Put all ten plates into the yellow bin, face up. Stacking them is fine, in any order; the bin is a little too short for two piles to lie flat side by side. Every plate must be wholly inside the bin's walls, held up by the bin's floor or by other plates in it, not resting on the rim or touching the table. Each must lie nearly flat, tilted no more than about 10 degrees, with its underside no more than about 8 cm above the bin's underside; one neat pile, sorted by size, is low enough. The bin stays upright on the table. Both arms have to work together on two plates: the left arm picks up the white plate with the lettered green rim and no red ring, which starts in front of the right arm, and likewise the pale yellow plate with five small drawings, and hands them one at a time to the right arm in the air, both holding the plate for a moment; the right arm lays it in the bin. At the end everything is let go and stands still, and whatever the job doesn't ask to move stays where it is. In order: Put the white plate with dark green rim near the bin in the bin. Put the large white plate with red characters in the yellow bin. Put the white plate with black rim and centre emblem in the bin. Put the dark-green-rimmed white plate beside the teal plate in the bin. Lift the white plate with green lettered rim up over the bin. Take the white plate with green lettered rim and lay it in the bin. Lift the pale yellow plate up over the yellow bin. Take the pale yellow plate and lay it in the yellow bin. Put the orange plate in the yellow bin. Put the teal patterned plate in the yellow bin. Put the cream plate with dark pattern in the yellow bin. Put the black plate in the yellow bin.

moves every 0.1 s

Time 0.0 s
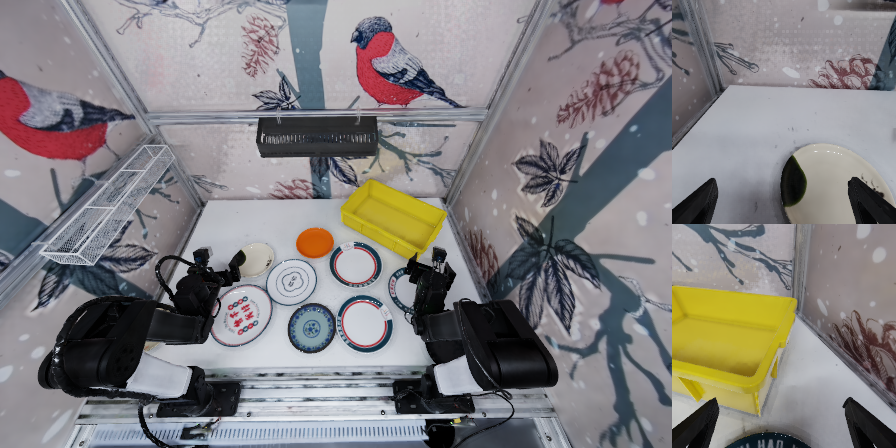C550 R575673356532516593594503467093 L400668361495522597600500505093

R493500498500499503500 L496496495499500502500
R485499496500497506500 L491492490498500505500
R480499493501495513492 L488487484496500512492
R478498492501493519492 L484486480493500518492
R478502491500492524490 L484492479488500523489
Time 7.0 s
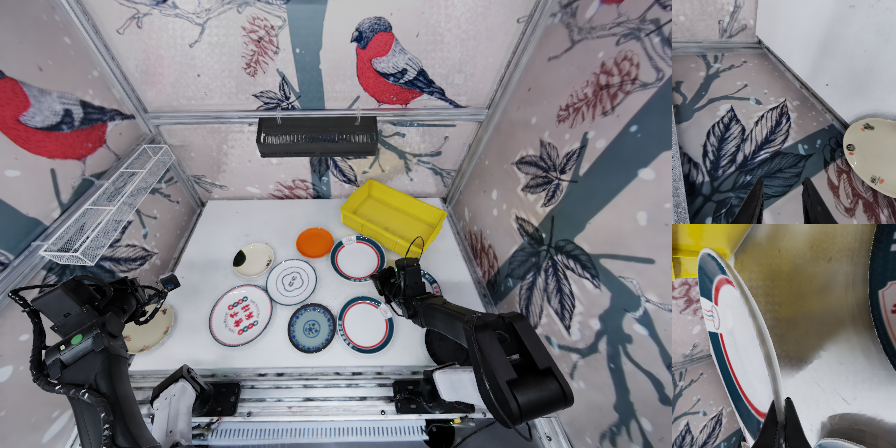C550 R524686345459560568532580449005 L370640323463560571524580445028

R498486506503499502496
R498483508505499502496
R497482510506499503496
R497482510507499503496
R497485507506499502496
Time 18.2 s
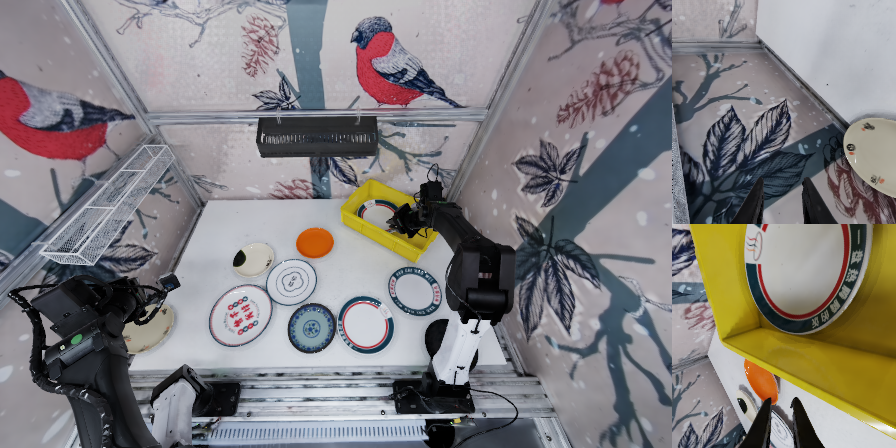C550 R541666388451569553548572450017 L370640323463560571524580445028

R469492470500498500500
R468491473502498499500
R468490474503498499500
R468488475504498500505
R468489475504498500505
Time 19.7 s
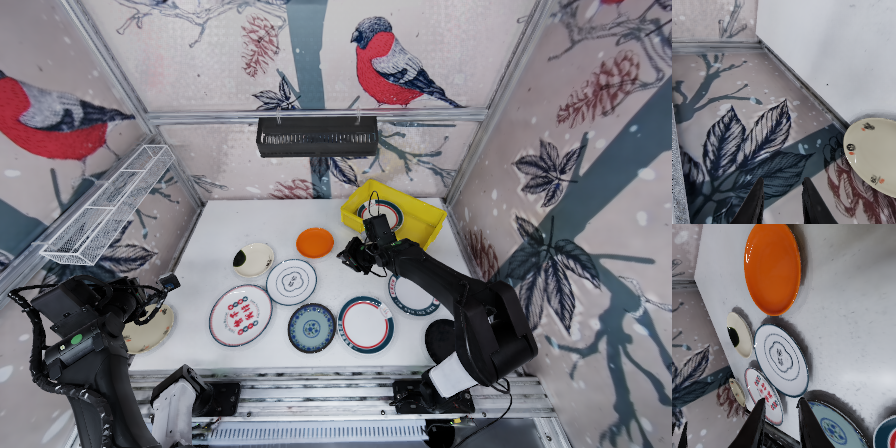C550 R497666349436566538557575465025 L370640323463560571524580445028

R470495477504500502500
R470496478504500502500
R470497478504500502500
R469498479504500502500
R469499479505500503500
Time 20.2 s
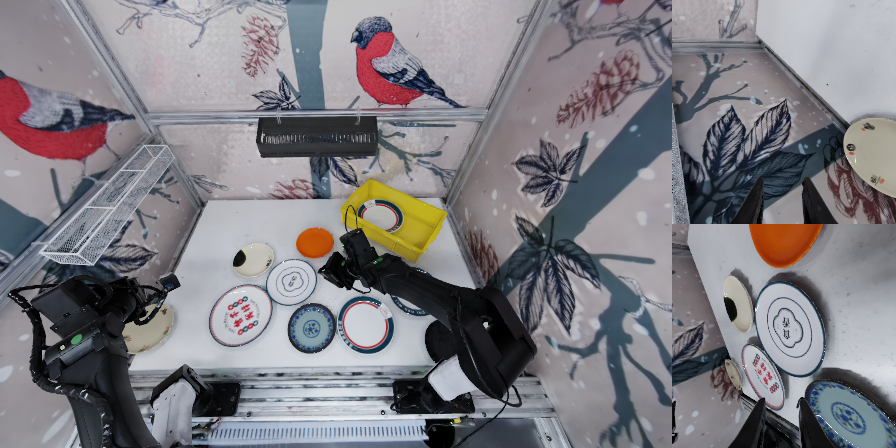C550 R483668337432565533558576471025 L370640323463560571524580445028

R470500480505500503500
R470502481504501503500
R469504482504501503500
R469508482503501503500
R470515482502500502505
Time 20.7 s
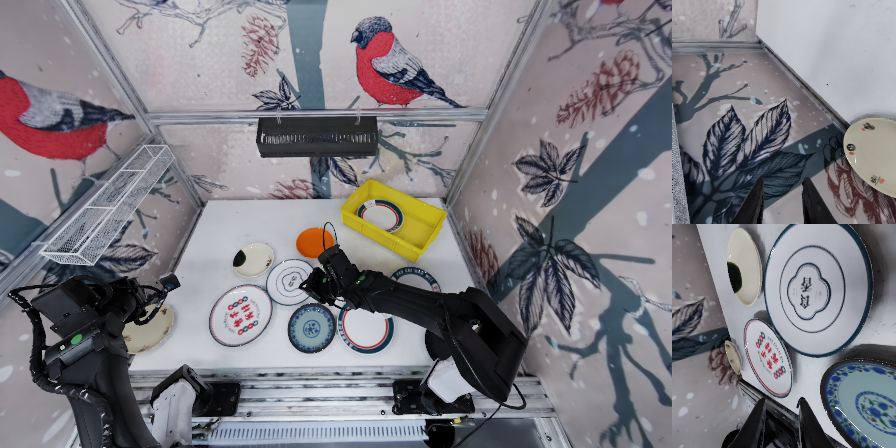C550 R470670325427562529558579477026 L370640323463560571524580445028

R471519482502500502505
R470519483503500502500
R470519482503501502500
R470518484503502502500
R473516486503502503500
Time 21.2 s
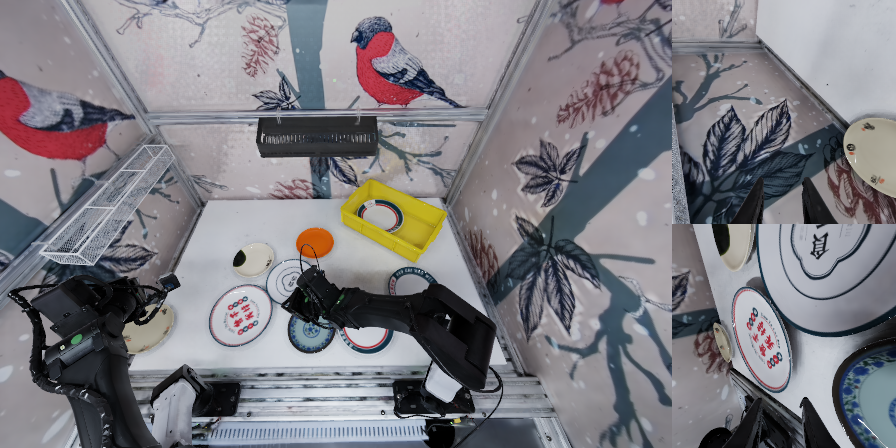C550 R458679314425561523559579482030 L370640323463560571524580445028

R480512493502503502500
R484509496502505502500
R486507497502505502500
R486506497502505502500
R487505498502505502500
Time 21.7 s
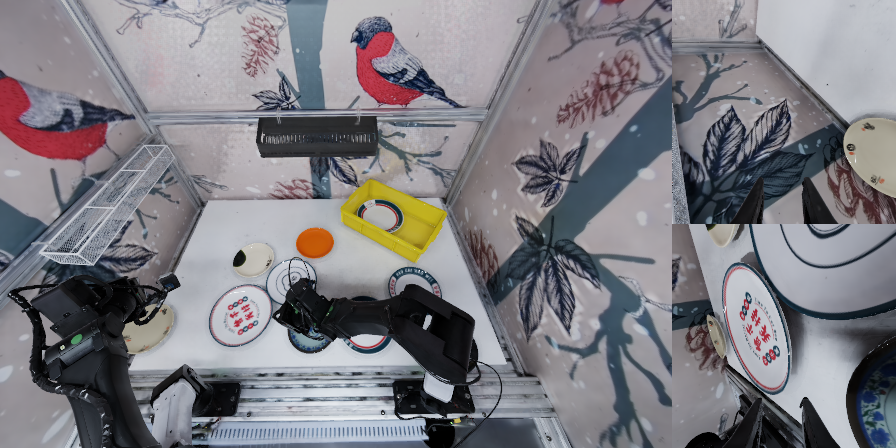C550 R452684309424561522558579483030 L370640323463560571524580445028

R491502502502505502500
R492500503503505502500
R492499503503505502500
R491501501502505501500
R491502500502504501500
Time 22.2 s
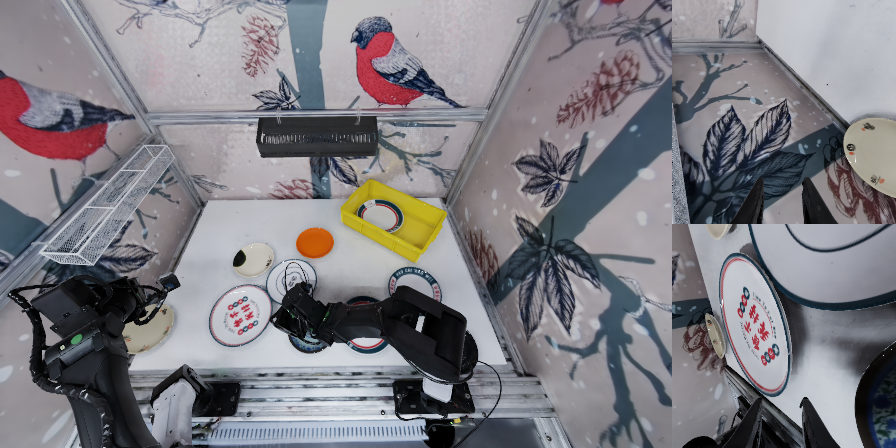C550 R450686307424560523558580483030 L370640323463560571524580445028

R491502501502504501500
R491498504502505502500
R493496506502505502500
R494494507502505502500
R495494507502504502500
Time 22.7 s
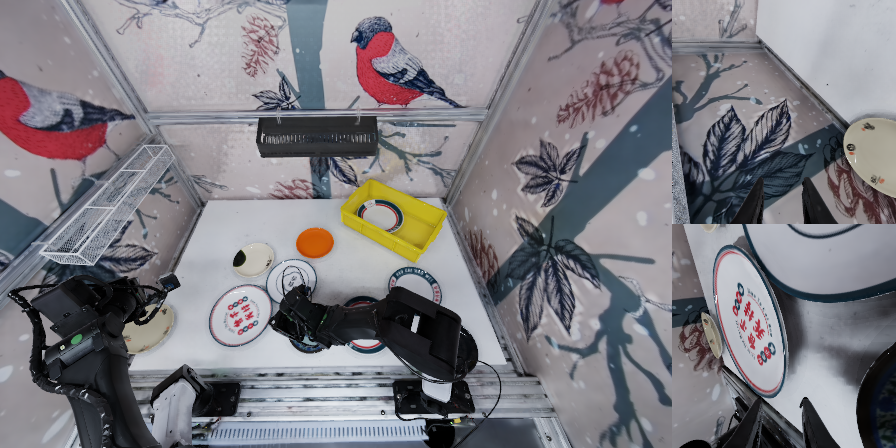C550 R449688306424561523558579482030 L370640323463560571524580445028

R495495506502504502500
R495495506502504501500
R496496505502504501500
R498497503
hold
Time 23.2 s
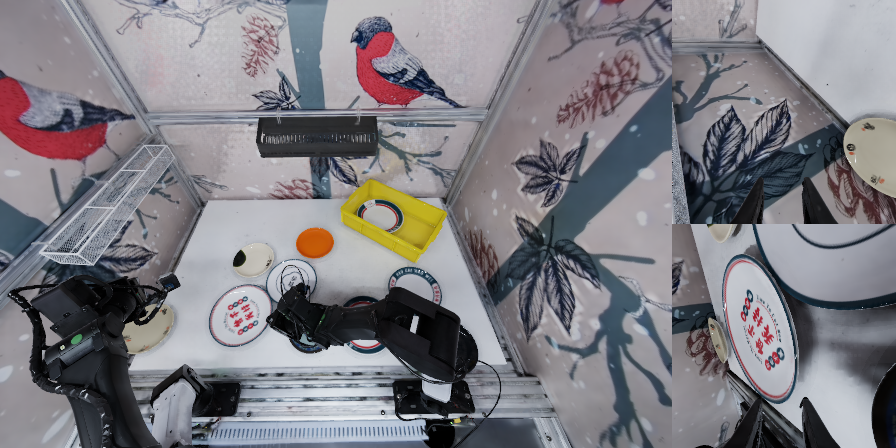C550 R447686308424559527556581482030 L370640323463560571524580445028

hold
hold
hold
hold
R496509501
R492516503
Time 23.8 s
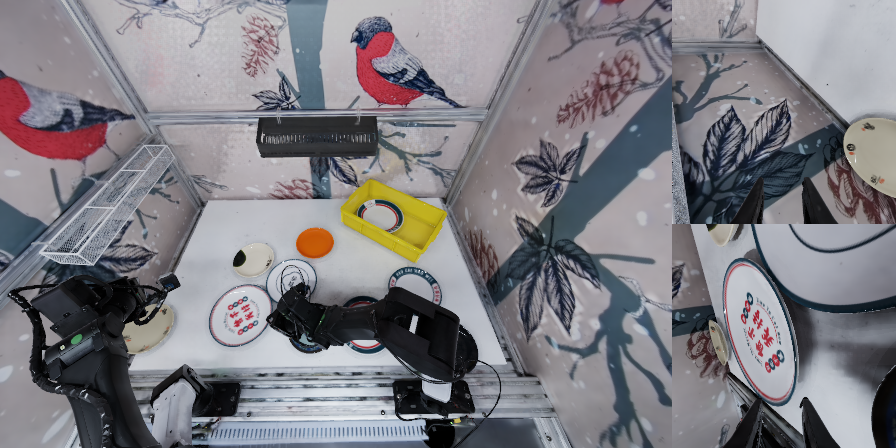C550 R447686308424559528556581482030 L370640323463560571524580445028

R489521505
R488518506
R485510506
R482504507501499503500
R484502506501499503500
